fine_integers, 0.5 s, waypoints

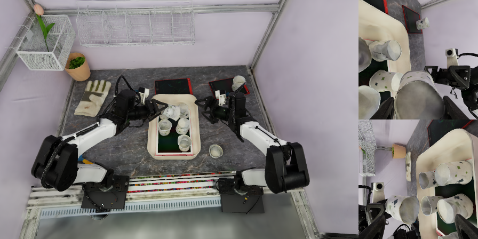R 318 -113 181, 46 80 -38, -4 -41 -91, 91. L 297 62 194, 43 -82 -38, -5 -44 90, 56. Camera -171 -7 916, 50 -1 -87, 2 -100 2
31763,-11288,18123,-19528,3482,-4529,9108,29710,6168,19425,19782,2325,4737,5630

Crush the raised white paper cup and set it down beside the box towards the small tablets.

35292,-7815,20923,-16421,4202,-3963,9156,33525,5446,21625,16352,3486,4343,4946
